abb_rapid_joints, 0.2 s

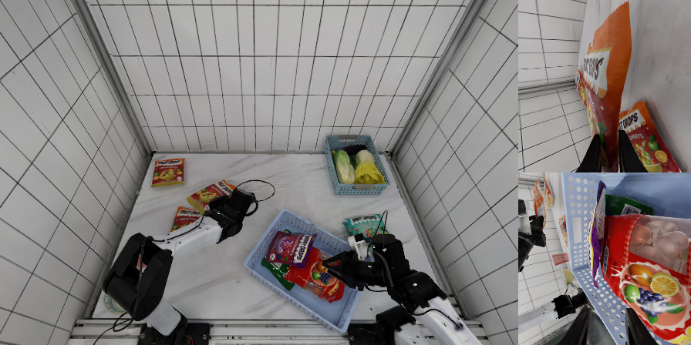R joints 20 35 25 -37 -34 59, 160 -148 126, 35 73 -59, -27 -53 -81, 36. L joints -33 91 54 -15 -47 43, 379 203 126, 75 37 -55, -46 -31 -83, 12. Camera -126 55 890, 65 0 -76, 0 -100 0
T_ROB_R: MoveAbsJ [19.5,34.7,25.4,-37.1,-34.5,59.4], vmax, fine, tool0;
T_ROB_R: g_MoveTo 35.6;
T_ROB_L: MoveAbsJ [-33.3,91.3,54.1,-15.4,-46.9,42.7], vmax, fine, tool0;
T_ROB_L: g_MoveTo 12.5;

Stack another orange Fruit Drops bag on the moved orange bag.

T_ROB_R: g_MoveTo 35.9;
T_ROB_L: MoveAbsJ [-34.1,98.7,62.1,-36.8,-59.0,18.7], vmax, fine, tool0;
T_ROB_L: g_MoveTo 0.0;
